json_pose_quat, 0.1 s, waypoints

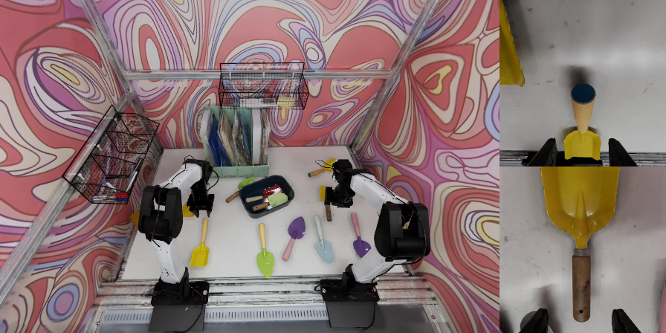R 316 -312 83, 13 -4 -99, -19 -98 1, 48. L 279 248 79, -29 2 -96, -1 -100 -1, 40. Camera -127 55 880, 64 -1 -77, -2 -100 0
{"right": {"position": [0.316, -0.312, 0.083], "rotation": [0.014, 0.993, -0.094, 0.066], "gripper": 0.048}, "left": {"position": [0.279, 0.248, 0.079], "rotation": [0.008, -0.989, 0.005, 0.145], "gripper": 0.040}}

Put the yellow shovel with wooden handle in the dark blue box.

{"right": {"rotation": [0.014, 0.994, -0.091, 0.066], "gripper": 0.049}, "left": {"position": [0.277, 0.249, 0.127], "rotation": [0.003, -0.990, 0.006, 0.138]}}
